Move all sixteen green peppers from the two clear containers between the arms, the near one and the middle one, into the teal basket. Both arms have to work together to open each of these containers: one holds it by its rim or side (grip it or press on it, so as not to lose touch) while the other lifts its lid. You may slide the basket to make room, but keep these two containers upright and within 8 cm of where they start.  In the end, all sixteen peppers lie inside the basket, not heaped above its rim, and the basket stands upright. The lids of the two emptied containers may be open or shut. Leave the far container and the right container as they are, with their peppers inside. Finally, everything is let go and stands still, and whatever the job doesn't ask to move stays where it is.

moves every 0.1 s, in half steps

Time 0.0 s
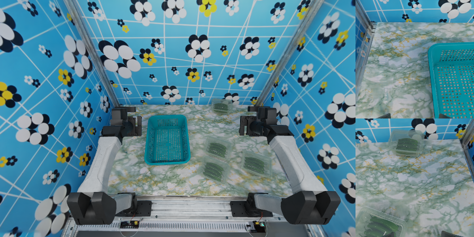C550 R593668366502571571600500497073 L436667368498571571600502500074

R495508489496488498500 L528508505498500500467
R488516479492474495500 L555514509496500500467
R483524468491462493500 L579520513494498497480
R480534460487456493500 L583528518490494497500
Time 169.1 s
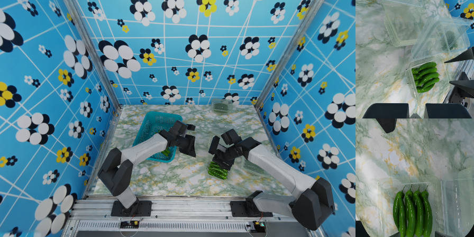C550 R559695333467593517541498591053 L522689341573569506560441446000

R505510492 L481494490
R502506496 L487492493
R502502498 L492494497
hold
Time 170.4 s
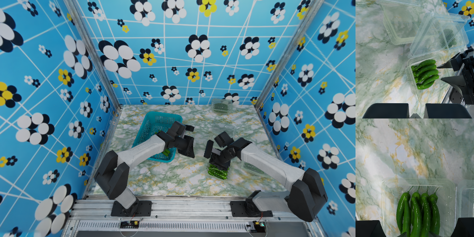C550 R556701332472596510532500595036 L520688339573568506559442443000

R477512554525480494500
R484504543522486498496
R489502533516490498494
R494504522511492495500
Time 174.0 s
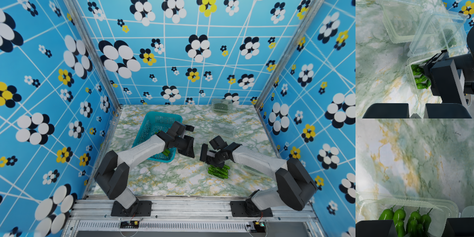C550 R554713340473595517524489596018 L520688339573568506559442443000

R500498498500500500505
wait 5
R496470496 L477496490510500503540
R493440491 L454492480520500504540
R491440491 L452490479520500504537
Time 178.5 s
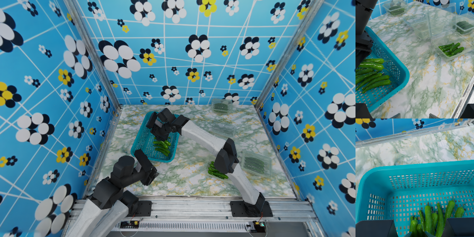C550 R468689369433573516524500597018 L471677317565553554564500423044

R491602493494500477500
R493594493494500479500
R495588493496500482500
R493562493497500488500
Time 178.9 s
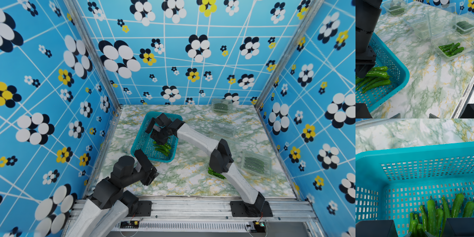C550 R468700369440578515525501597018 L471677317565553554564500423044

R495544493499498490500
R493530493501498494526
R493530493499498494526
R493530491499498494517
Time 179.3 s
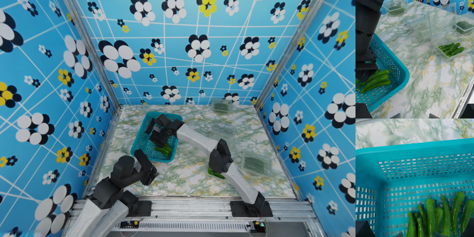C550 R468701369440579515525501597045 L471677317565553554564500423044

R491530491499498494500
R493528491499498494500
R497520494
R500508498
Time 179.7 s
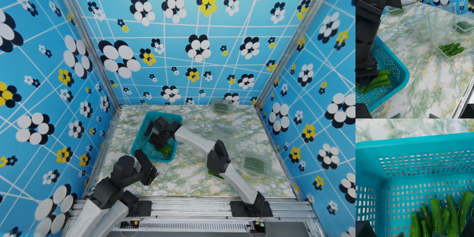C550 R467705368443581513524501597044 L471677317565553554564500423044

R502466504506500505500
R497430508509500511500
R497422508511500513500
R514398501509500515500
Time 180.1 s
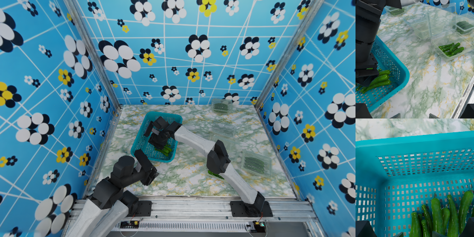C550 R467705368443581514524501597044 L471677317565553554564500423044

R528376497506500519500
R531376495506500519500
R543380488506500517510
R557398487503500512510
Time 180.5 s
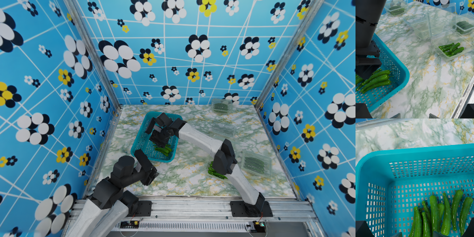C550 R471693365441579516525499597052 L471677317565553554564500423044

R574426481499502506506
R580440479500502504500
R585452474500502504500
R581454473502502504500
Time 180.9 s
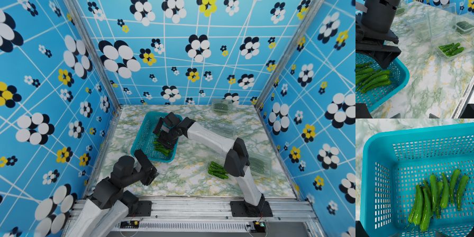C550 R483690361445582514526501596054 L471677317565553554564500423044

R577454475503502506500
R574452479505504509500
R576456479507504509500
R576458481507504507500
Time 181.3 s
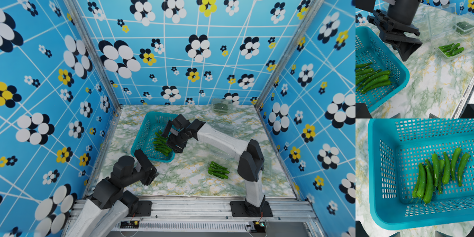C550 R498689354449585512528503596054 L471677318565553554564500423044

R576460483507504507500
R576464483508504505500
R582470478508504503500
R585474476506504501500
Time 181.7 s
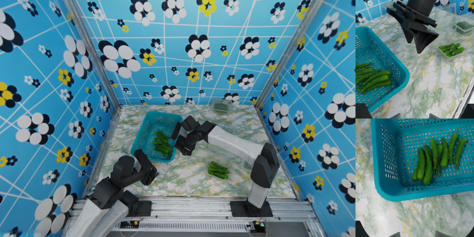C550 R509687349451586513530503595054 L471677318565553554564500423044

R587478472506504501500
R591480472504504498500
R596484467502504496500
R596488465501504494500
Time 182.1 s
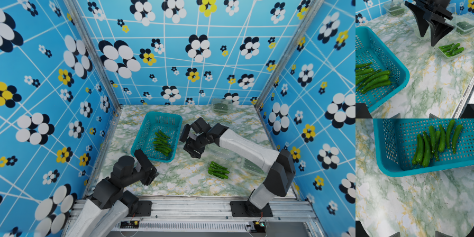C550 R519685345452587514531502595054 L471677318565553554564500423044

R598494463501504494500
R600500461499506492500
R600508463499506492500
R600514465499504492500
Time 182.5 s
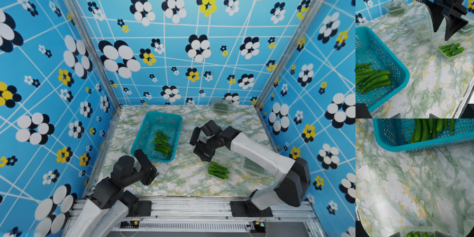C550 R534686340457589514534502594054 L471677318565553554564500423044

R598522467499504492500
R596528467499504492500
R587530470501502492500
R575530475501502494500
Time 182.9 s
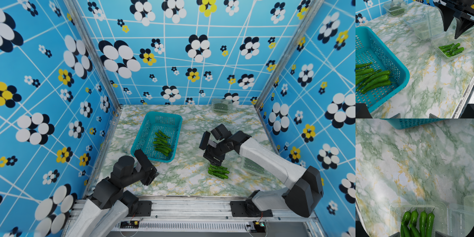C550 R547690336462592513537502593054 L471677318565553554564500423044

R562526480
R542516486
R535512487502500498500
R531510489
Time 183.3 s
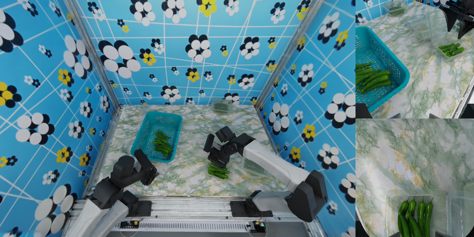C550 R553693335465593513537501593054 L471677318565553554564500423044

R533514487
R534514485
R529512487502502500500
R527510488
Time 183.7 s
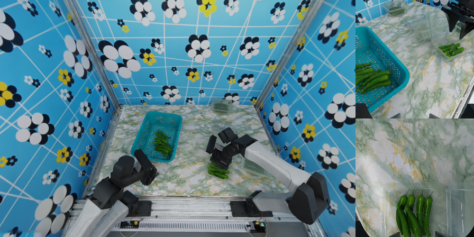C550 R557695334466593513537501593054 L471677318565553554564500423044

R527510488
R525510488504502500500
R519506490
R513504491
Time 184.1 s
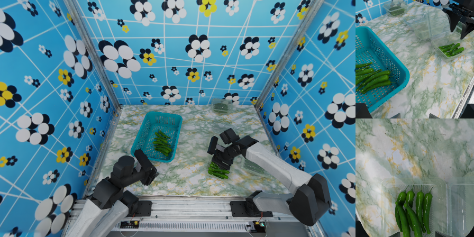C550 R559696333467594512537501593054 L471677318565553554564500423044

R511502493
R511502491
R511502491
R511502491
R508502497
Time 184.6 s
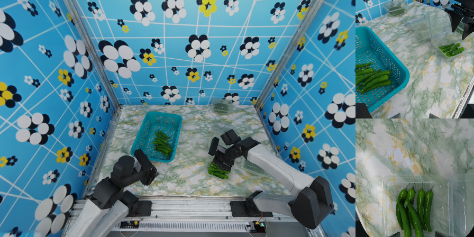C550 R560696332467593513538500593054 L471677318565553554564500423044

R504500502
hold
hold
R498500504
R498500504
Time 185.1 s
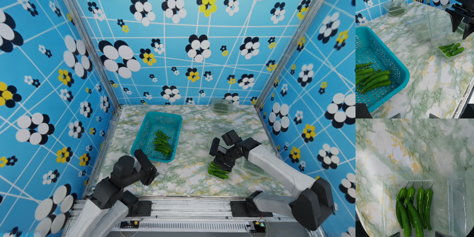C550 R560696332467593513538500593054 L471677318565553554564500423044

R498498504
R498498504
R498498504
hold
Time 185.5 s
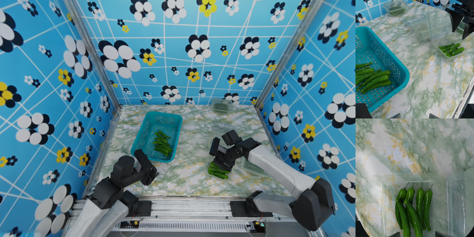C550 R560696332466593514538500593054 L471677318565553554564500423044

hold
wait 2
R491504513505506494495
R479508526509514487495
R471512535514520481490
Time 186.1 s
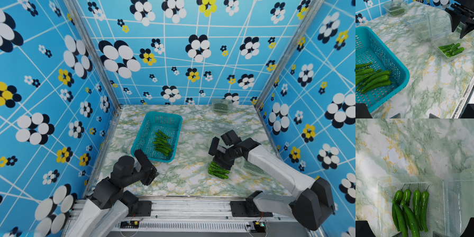C550 R559697334469594518539496592047 L471677318565553554564500423044

R464514541514524477490
R474520538513522485495
R483522533511520493500
R490514525508514499496
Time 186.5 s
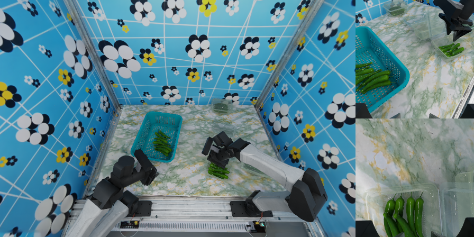C550 R556700338478594525545487588040 L471677318565553554564500423044

R493514511502510498495
R496516500498506498500
R496518496496506496500
R499518494494504495500
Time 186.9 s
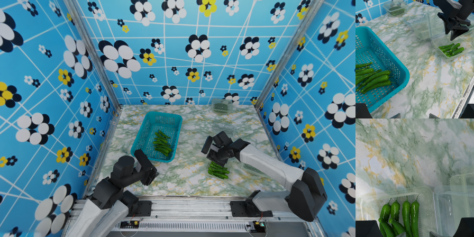C550 R556700340478593528547485587037 L471677318565553554564500423044

R497516494494504497500
R497530494494502497500
R497544494
R498554496
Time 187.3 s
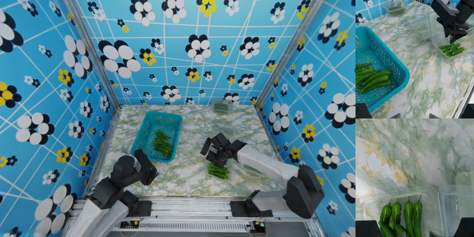C550 R556704339480594526548487587037 L471677318565553554564500423044

R496552500
R491534507
R489524511506500505500
R489520513506500505500
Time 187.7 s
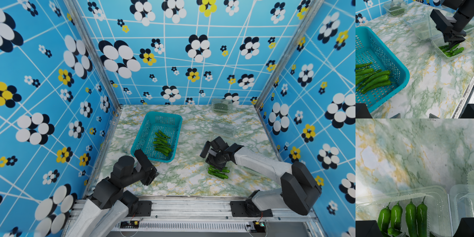C550 R557711338480595525548487587037 L471677318565553554564500423044

R491522507
R496518504
R496514504
R496514504
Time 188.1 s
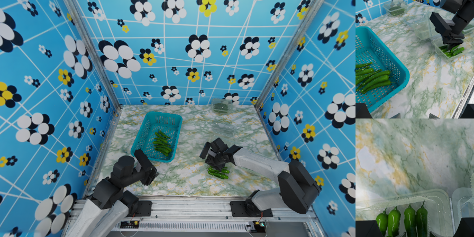C550 R556714338480594526548487587037 L471677318565553554564500423044

R496516504
R498518502
R498518500
R498516498
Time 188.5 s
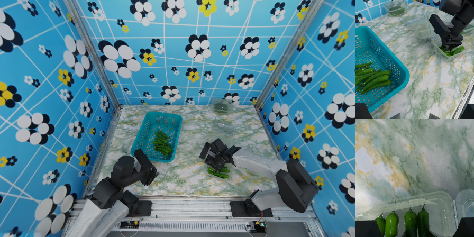C550 R556716339479594527548486586037 L471677318565553554564500423044

R498510498
R500508496498498498495
R500508496498498500495
R500508496498498500490
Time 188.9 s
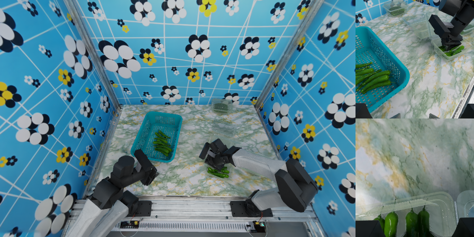C550 R556716339479594527548486586033 L471677318565553554564500423044

R500508496498498500490
R500508496498498500490
R501506494496498498490
R501506494496498498495
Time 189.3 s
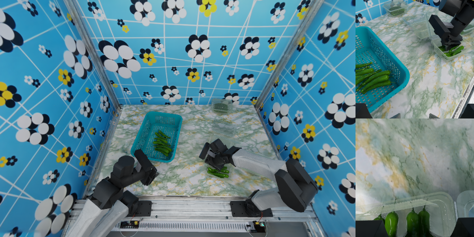C550 R556716339479594527548485586029 L471677318565553554564500423044

R501506494496500498495
R500506496496500500495
R500506496496500500505
R500506496
R502506496
R502504496
R502506496
R502504496
R502504496
R502506496
R502504496
R502506496
R502504496
R502504496
R503474492
R503444488
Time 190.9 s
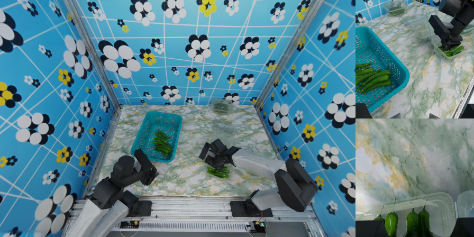C550 R556716339480594527548485586029 L471677318565553554564500423044

R503412484
R500384482
R485370493504500504500
R478372498503500506500
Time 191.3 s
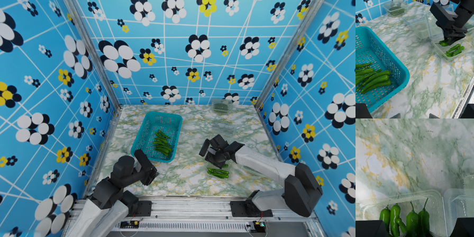C550 R554704339479594527547486587029 L471677318565553554564500423044

R465396505501500510500
R457414510499500512500
R446428517499500514500
R436438522499498514500
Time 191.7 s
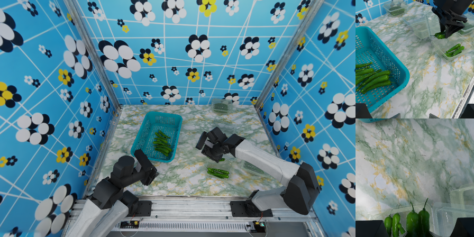C550 R547693343474592529547485587029 L471677318565553554564500423044

R431442524499498516500
R429438526498498518500
R427436527500498520500
R425438529500498520500
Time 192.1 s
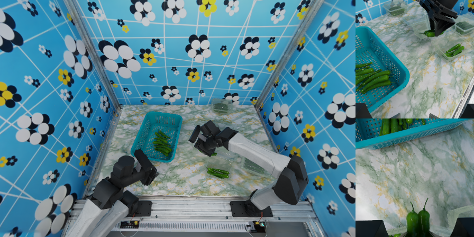C550 R536688350468590530547487587029 L471677318565553554564500423044

R423442529500498520500
R421446531500498522500
R421450531500498522500
R419452533502496522500
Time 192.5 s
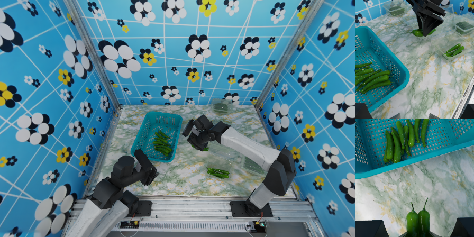C550 R525685355462587530547491588029 L471677318565553554564500423044

R414452538504496524500
R410454542506496525500
R405454545506496527500
R403454545508496527500
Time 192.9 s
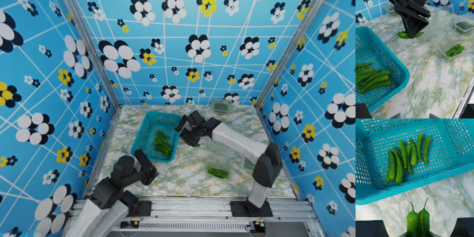C550 R515684361456585529546493589029 L471677318565553554564500423044

R403452545507496529500
R405452545507496529500
R403450547507496529500
R403450547508496527500
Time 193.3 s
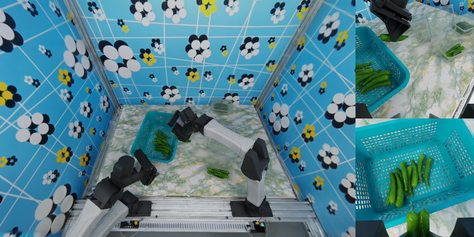C550 R501683369448580530545496589029 L471677318565553554564500423044

R403452545508496527500
R406452541508496527500
R410456542508496527500
R410456542506496527500
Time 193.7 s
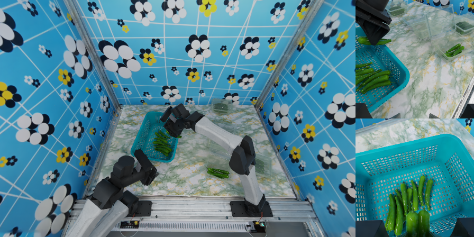C550 R487682376441574532544497590029 L471677318565553554564500423044

R414472540504496524500
R418488535504496522500
R440518520499496510500
R455538512494496499500
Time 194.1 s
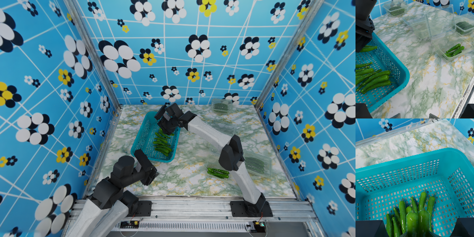C550 R477687383436570532543498590029 L471677318565553554564500423044

R469548505493498493500
R488554495491498489500
R503556488489500485500
R505552490491500485500
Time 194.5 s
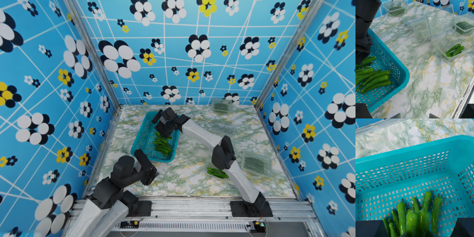C550 R473699383439575528542500591029 L471677318565553554564500423044

R505550494493500485500
R506544497495500486500
R506518497497500490500
R506494499
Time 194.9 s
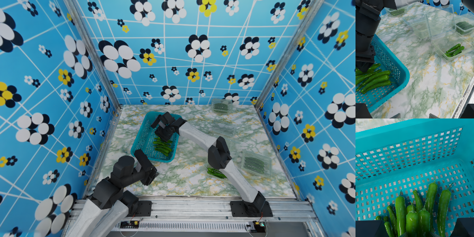C550 R474710382444580524542502591029 L471677318565553554564500423044

R504476500502500498526
R502468502504500500526
R502470502504500500517
R502474502
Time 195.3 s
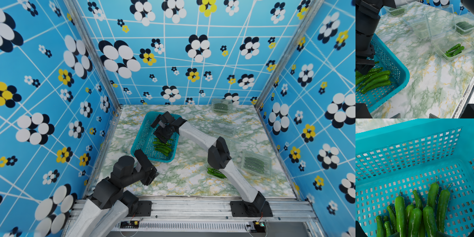C550 R474709382444580524542502591056 L471677318565553554564500423044

R502482500
R504488498
R502492498
R500456500508500505500
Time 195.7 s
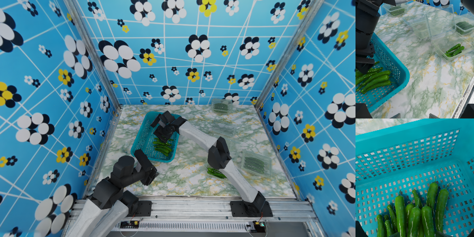C550 R474707382445580525543501590056 L471677318565553554564500423044

R496418504511500511500
R512388497513500515500
R529360491512500519500
R548358482510500519500
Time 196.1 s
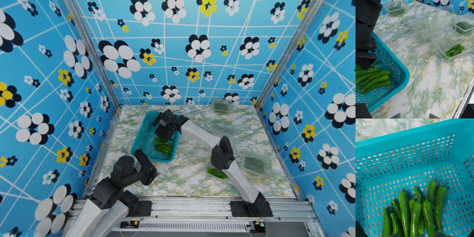C550 R477699379445579526543501590056 L471677318565553554564500423044

R550374483510500517500
R556416477505500511500
R565454476502500504500
R573482471498500500500
